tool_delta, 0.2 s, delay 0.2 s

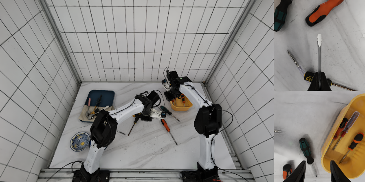R 239 761 587, -1 95 30, 88 -14 46, 43. L 81 800 450, 20 97 17, -18 20 -96, 4. Camera 891, 0 76 65, 100 0 0

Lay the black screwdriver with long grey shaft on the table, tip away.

R493486486494498477501 L501547481503502464496
